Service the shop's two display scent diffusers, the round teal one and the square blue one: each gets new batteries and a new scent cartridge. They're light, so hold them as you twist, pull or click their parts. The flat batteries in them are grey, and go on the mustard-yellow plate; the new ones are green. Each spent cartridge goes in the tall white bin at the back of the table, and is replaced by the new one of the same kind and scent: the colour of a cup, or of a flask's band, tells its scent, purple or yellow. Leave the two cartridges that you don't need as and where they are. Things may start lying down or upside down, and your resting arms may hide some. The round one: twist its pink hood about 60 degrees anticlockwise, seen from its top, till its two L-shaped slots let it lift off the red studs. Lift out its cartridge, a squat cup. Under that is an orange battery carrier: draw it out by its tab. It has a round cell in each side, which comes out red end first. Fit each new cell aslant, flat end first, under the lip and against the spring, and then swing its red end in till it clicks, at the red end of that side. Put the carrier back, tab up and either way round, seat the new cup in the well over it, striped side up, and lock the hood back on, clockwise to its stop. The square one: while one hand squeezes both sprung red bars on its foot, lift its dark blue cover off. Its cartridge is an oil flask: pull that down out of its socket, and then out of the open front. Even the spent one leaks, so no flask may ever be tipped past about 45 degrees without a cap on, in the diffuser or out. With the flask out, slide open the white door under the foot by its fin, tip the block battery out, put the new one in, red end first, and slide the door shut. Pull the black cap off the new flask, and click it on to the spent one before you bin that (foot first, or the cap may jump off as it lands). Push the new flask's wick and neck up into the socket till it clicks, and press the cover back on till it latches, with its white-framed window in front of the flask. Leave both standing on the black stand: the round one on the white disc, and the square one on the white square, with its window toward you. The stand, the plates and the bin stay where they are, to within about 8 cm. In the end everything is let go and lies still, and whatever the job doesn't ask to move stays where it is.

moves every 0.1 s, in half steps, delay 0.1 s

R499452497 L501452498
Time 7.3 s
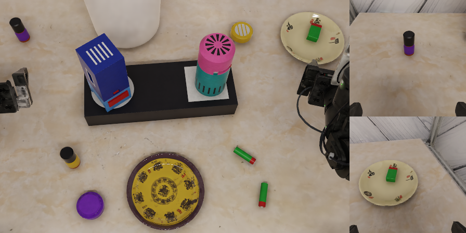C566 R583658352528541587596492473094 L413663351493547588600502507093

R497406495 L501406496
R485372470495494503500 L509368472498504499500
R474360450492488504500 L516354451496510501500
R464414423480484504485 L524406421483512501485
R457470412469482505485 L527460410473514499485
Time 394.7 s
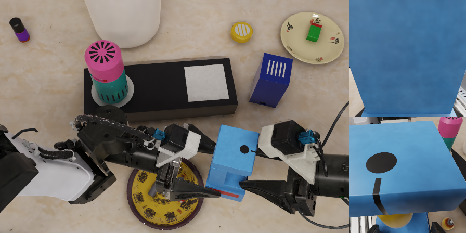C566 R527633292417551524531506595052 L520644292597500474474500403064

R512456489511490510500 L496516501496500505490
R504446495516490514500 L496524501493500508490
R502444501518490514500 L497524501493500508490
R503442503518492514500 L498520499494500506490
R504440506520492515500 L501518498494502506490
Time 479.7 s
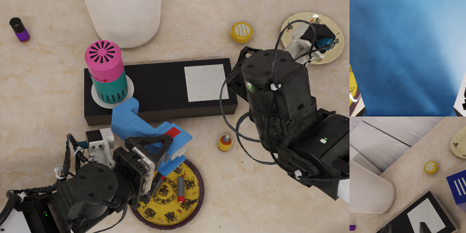C566 R533630341498546589576558472030 L496657306568538563516409537064

R525530552487498475500 L480564496494494513490
R529534547487496477506 L484540497498494508490
R536536552485496476506 L489518501499496504490
R548544566483500474500 L489514501
R538538550486500479500 L488522498498496508490
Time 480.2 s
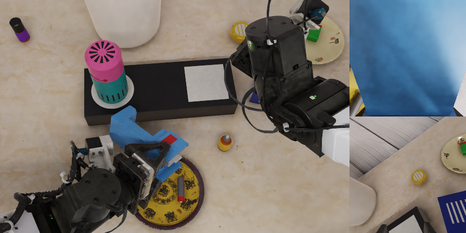C566 R539636353505554584584544467037 L495663306566541563518410539064

R538542544484498478506 L486526498497496509490
R542542545483496480506 L486524498498496508490
R555548556482498477500 L489520496498496508490
R545544542485498482500 L494512498
R545548536485496482500 L498504499
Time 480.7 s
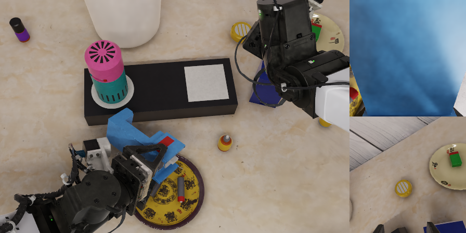C566 R548643364513560579588531463043 L494665306564543564520410540064

R549548537484496484500 L497504501
R560554547482498484500 L498504499
R551544538485498487500 L498504499
R548548533484496486500
R551550531484496486500
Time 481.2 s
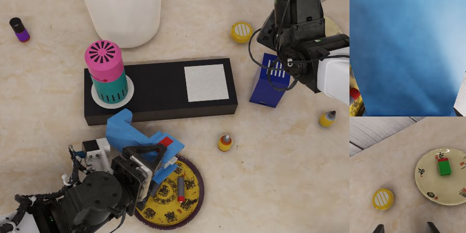C566 R557651372517566573590520461043 L494666306563543564520411540064

R563558538482496486500
R556554527483498488500
R556556523483496488500
R556556523482496490500
R563560527482496490500
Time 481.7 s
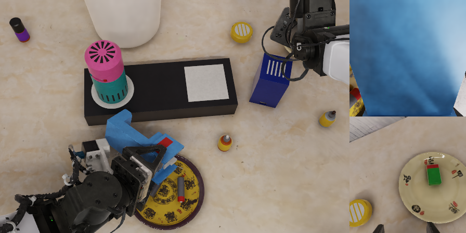C566 R567659378521570568591512460043 L493666306563544564521411540064

R557554519484498491500
R551552511484496492500
R539544509487496494500
R537542510487496494500
R538540506489498496500
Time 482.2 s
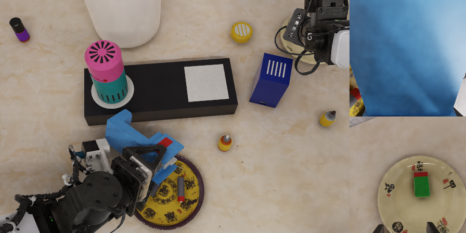C566 R576667382523574563592505461043 L493666306563544564521411540064

R533538502489498496500
R527534501491498497500
R525532500491498497500
R523532501491498497500
R525532502491500497500
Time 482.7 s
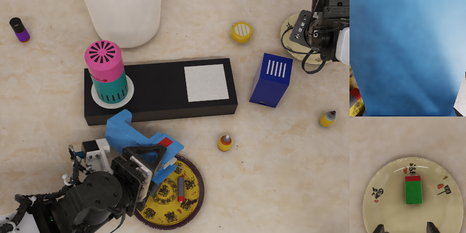C566 R580670384523576561592503461043 L493666306563544564521411540064

R525532500491500497500
R520530496491500497500
R517526493492500498500
R513524494492500498500
R513522494494500500500
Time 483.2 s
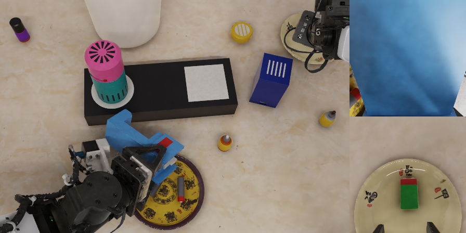C566 R582672384524576560592501462043 L493666306563544564521411540064

R513522494494502500500
R513522494494502500500
R510520495
R506514496
R503504499
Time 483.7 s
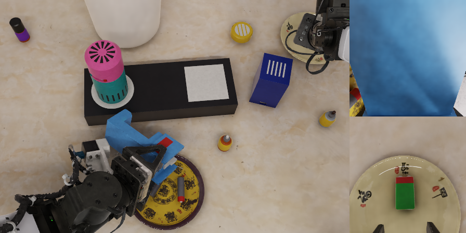C566 R583674384524578558592501461043 L493666306563544564521411540064

hold
hold
hold
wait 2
L502498501515510513490
L502498501529520528490
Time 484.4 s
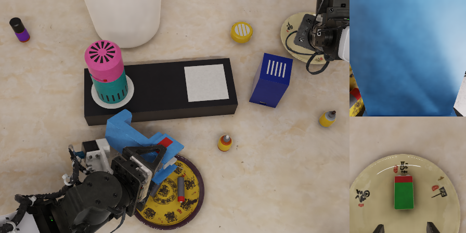C566 R584674384524578558592500461043 L493666306563544564521411540064

L502498501541528541490
L502498501548532547490
L502498501553536551490
L502498501554536554490
L503498499554538554490
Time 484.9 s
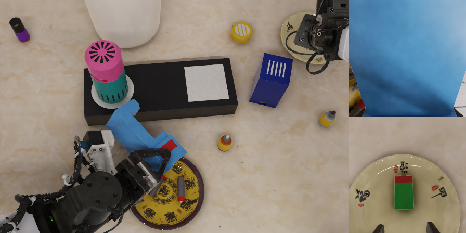C566 R584674384524578558592500461043 L494666305563544564547413515064

L503498499556538554490
L502498501555538556490
L502498501555536556490
L502498501556536554490
L502498501556536554490
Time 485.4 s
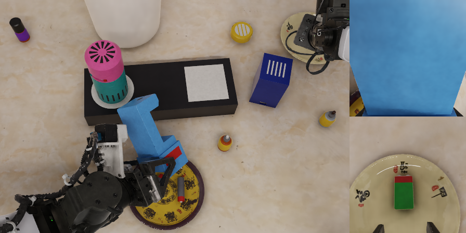C566 R584674384524578558592500461043 L494666305563545563571433477064

L501498503541526541490
L501498503527518526490
L501498503515510513490
L499498502508506507490
L502498501505504504490
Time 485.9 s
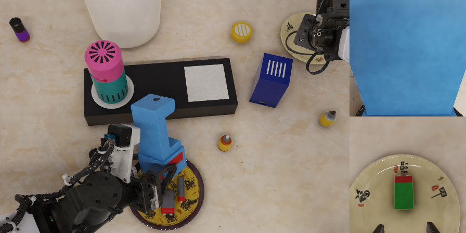C566 R584674384524578558592500461043 L494667305563545563577454457064

hold
hold
hold
hold
hold
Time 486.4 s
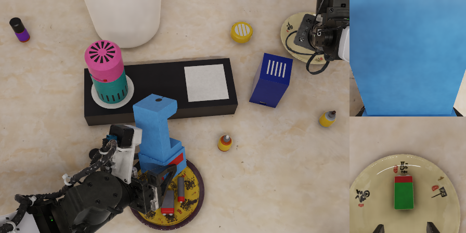C566 R584674384524578558592500461043 L494667305563545563577456454064

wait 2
L499452502
L499408502
L498416499
L492462498
L484538492487498519490
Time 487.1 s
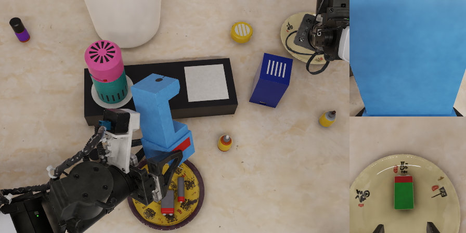C566 R584674384524578558592500461043 L497650306567536565573452452064

L478572489485498527490
L484556492487498519490
L487542496491498514490
L489532496493498508490
L491520497496498505490
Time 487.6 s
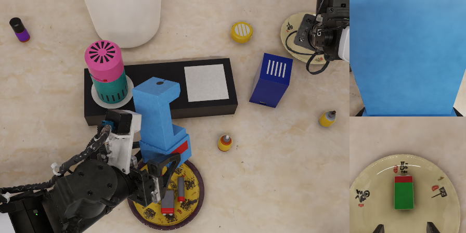C566 R584674384524578558592500461043 L496652305565542564576454453064

L492512498
L496506499
hold
hold
hold
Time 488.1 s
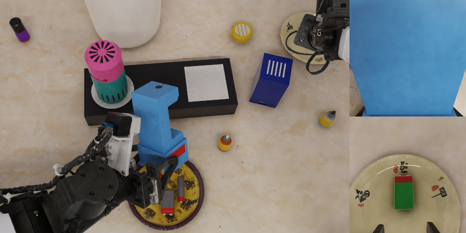C566 R584674384524578558592500461043 L494655305563545563577455454064

hold
hold
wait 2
R502514507
R501528515
R501528515
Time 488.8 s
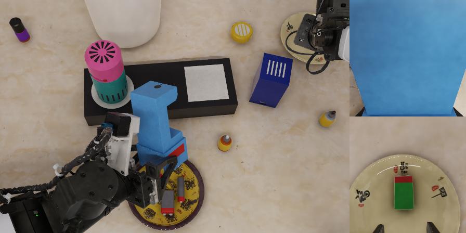C566 R584674384524578558592500461043 L494655305563545564577455455064

R505536518
R506532519
R507528523
R505520518
R503518516
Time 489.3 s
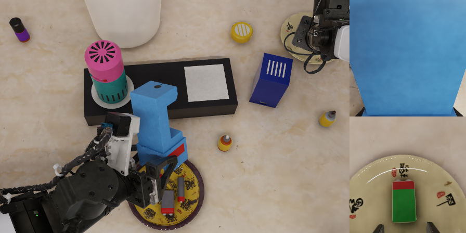C566 R585680387524579557592500461043 L494655305563545564577455455064

R503518516
R505520518
R505524518
R503524516
R502520513
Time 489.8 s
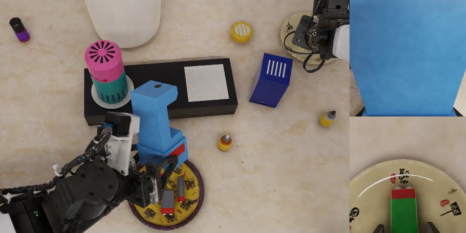C566 R586682389524578557592500460043 L494655305563544564577455455064

R501514509
R499510508
R500510506
R500510506
R501512504
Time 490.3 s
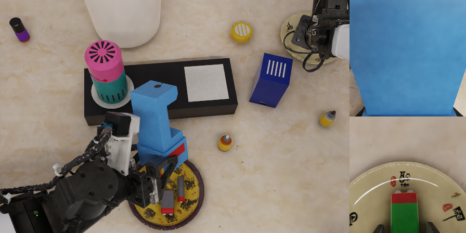C566 R586683390524578557592500461043 L494655305563544564577455455064

R499510504
R499506502
hold
hold
hold
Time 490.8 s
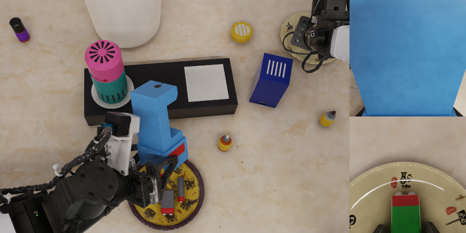C566 R586684390524578558592500461043 L494655305563544564577455455064

hold
R501502498500500500460
R501502498500500500460
R501502498500500500476
R501502498500500500476
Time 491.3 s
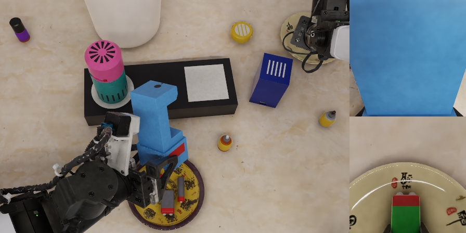C566 R586684391524578558592501461026 L494655305563544564577455455064

R501502498500500500476
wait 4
R501504496
R499504496
R499502497
R501502498
hold
R499472497 L492490491495500490490
R499442496 L486478485490498480490
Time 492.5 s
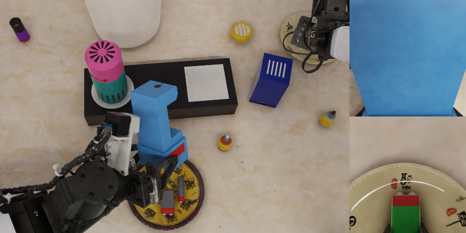C566 R586684391524578558592501461026 L494655305563544564577455455064

R499422496 L484468478486498472490
R499418497 L482452473483496463490
R500416506 L479450468478496457490
R487412487504496506490 L477462467475498460490
R473410462502494513490 L481472468476498465490
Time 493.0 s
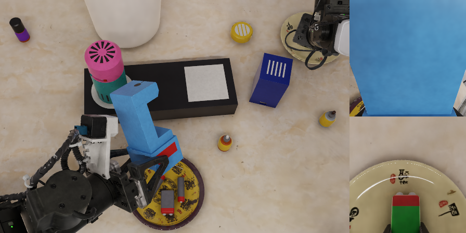C566 R586681389524580555592499462026 L490647301569535564568438461064

R462408441498490520490 L486480472476500469490
R464422448498492518490 L489490477480500479490
R459436445496492520490 L490488478482500479490
R457448433493492523490 L490484478482500477490
R451448419489490526490 L492482474481502475490
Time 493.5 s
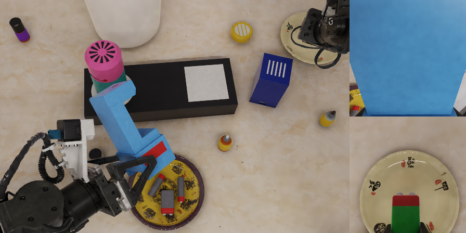C566 R581669380514583554594507466026 L487642298573527563555422470064

R458446436493492523490 L494486479483502480490
R457438439494490523490 L496486480483502480490
R452440434494490523490 L499488479482502477490
R447444417489488526490 L499486479481502475490
R455450433493492523490 L499488483486502479490
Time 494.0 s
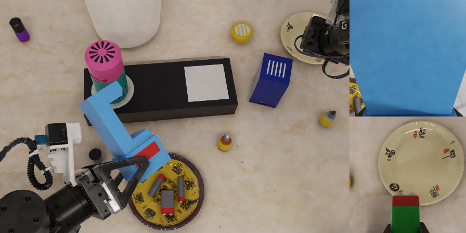C566 R575664370501586550594516471026 L486638296575521563544413476064

R457448433493492523490 L500484487487500477490
R452448427490490524490 L502480486485498474490
R448446414487488525490 L504472487485498468490
R454450428491490522490 L503468491490498472490
R453450426490490524490 L503468497491496470490
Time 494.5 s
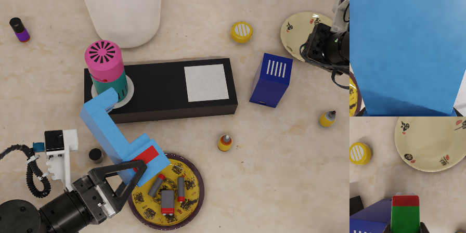C566 R569656358488588545593526474026 L486637293577518561533407486064

R448454420487488525490 L507468498489496469490
R443452410487488527490 L510466495488496465490
R452456423488490523490 L509470497490498472490
R448452422488488523490 L509470497489498469490
R445454419487488525490 L513472500487496468490
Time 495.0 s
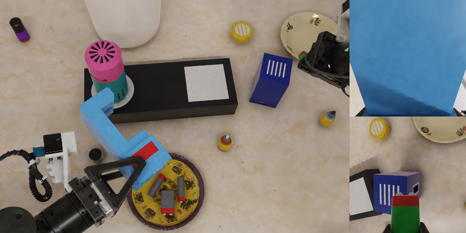C566 R562648345474588540590537478026 L487634293577509563517402494064

R440448409487486527490 L515472499487496464490
R448454420488488523490 L513472498491498470490
R449454418487488525490 L512470502492496468490
R448456414485488527490 L516466503491496463490
R443450403484486529490 L520466502489496463490
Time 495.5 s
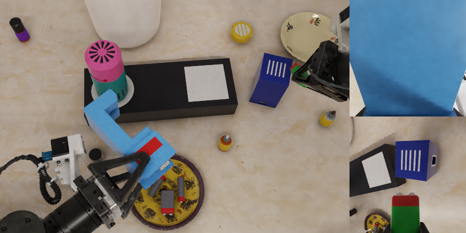C566 R555641334461586533586547481026 L490633294576503565503400502064

R450454416486488523490 L515468501492498468490
R448454414486486525490 L514462502490498465490
R449456412485486527490 L516460503492498461490
R445448404484486529490 L523466501488498460490
R452454415487488525490 L519464500492500466490
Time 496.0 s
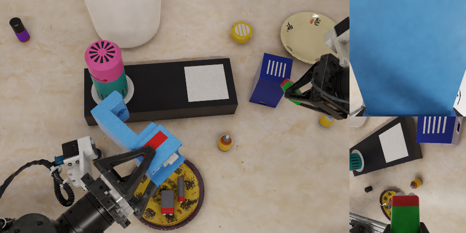C566 R548635322449582526581556484026 L493632295574497567488401509064

R451454412485488527490 L519454500491500463490
R450454410482488528490 L520448502492498460490
R446450400482486530490 L527452502488498458490
R455456414484488524490 L525456502493500464490
R453454411483488526490 L515456501497500472490
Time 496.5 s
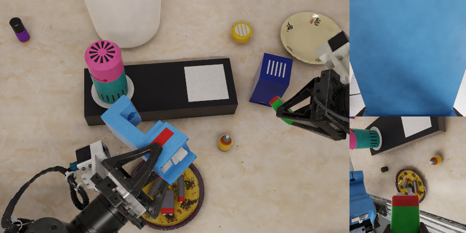C566 R541627310437575519574565486026 L497631296571491570472405515064

R452454408481486527490 L507460498499502479490
R446450400482486530490 L508466496501502485490
R457456414483488526490 L510472495501504490490
R455456414482488528490 L511474493501504492490
R451456412480488529490 L510480495502504494490
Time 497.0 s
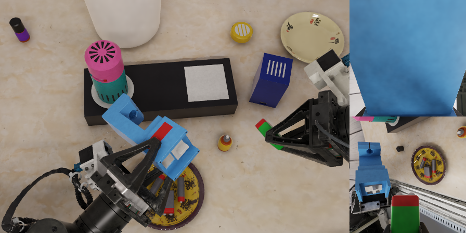C566 R533620298427568510567574487026 L497628297568486572464408516064

R445454404479486533490 L506488496
R455458420482488528490 L503494497
R450462429482488530490 L501496496
R440466434481486534490 L501496498
R436470433480486535490 L503498499
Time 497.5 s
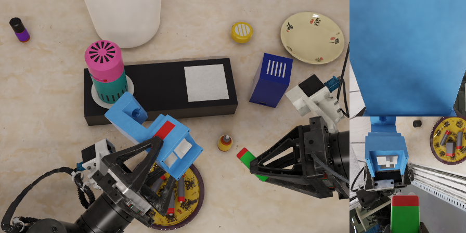C566 R526616286419559500558580486026 L498627296568484571462409516064

R440478457485490533490 L503502499
R450486486489492528490 L503506499
R457492503493494523490 L502506501
R463494505496494520490 L502506501
R468492500498492518490 L502506501
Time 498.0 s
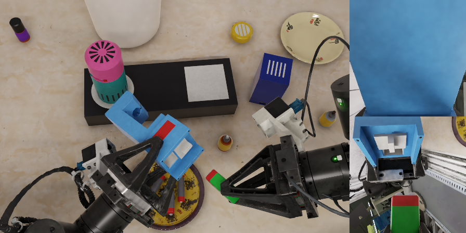C566 R516617279412546490547586481026 L498626296569483570461409516064

R474488496499492516490 L502506501
R477484493501492517490 L502506501
R480486491501492515490 L502506501
R480490489499492515490 L502506501
R480490489500492513490 L502506501
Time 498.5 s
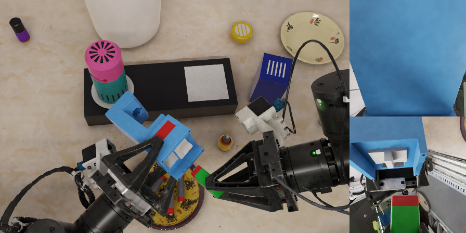C566 R511620282410542488543588479026 L498626296569483570461409516064

R485486489500492513490 L500504500
R489482488501492511490
R494480487501494509490
R496482486500494506490
R497482484500494506490
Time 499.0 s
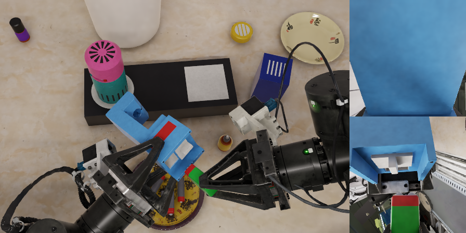C566 R509621282409539487541589479026 L498626296569484570462409516064

R497484484500492506490
R499484485500494506490
R499486489503496505490
R500490494
R499494497
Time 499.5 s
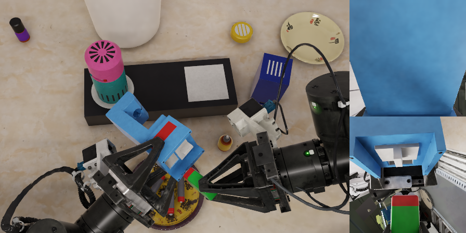C566 R509619280408537485539590479026 L498626296569484570463409516064

hold
hold
hold
R494504511
R488508517502498501490
R485510520
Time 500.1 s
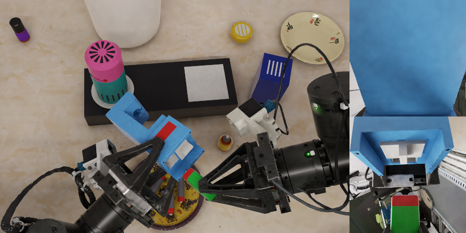C566 R508619281408536485538590480026 L498626296569484570463409516064

R489506515
R492504512506496502490
R492502512507496504490
R489506515505496504490
R488506517506496502490
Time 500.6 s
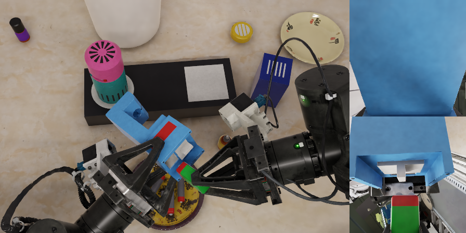C566 R507621283408536484539590480026 L498626296569484570463409516064

R489506515506496502490
R494504511506498502490
R496498507508498502490
R499496504506498502490
hold
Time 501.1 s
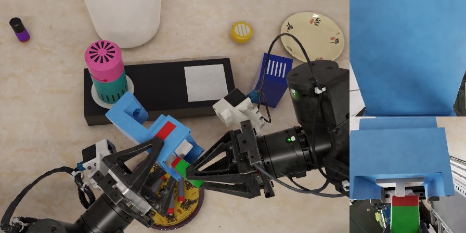C566 R505622285408535483538590481026 L498626296569484570462409516064

hold
hold
R499498504504498501490
R501496504505498504490
R501494504
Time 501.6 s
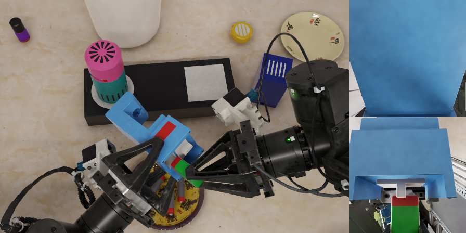C566 R505622285408535482538591483026 L498626296569484570462409516064

R499494502
R499494502
R499496502
R501496503
hold
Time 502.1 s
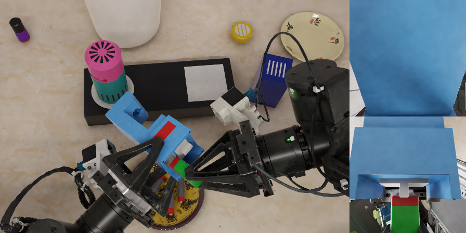C566 R505622285408534482537592485026 L498626296569484570462409516064

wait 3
R501498504
R502498507501504498490
R503498505
R501498504
hold
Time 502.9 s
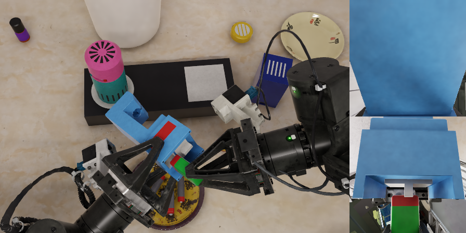C566 R505621286408534482537592485026 L498626296569484570462409516064

hold
R502504501
R502504501
R502504501
R502504501
R502504501
hold
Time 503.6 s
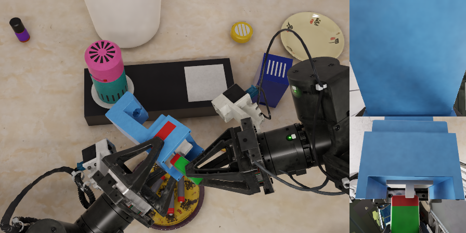C566 R505621286408534483537592485026 L498626296569484570462409516064

hold
hold
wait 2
R501500498497500501490
R501502498495500503490
R495504503
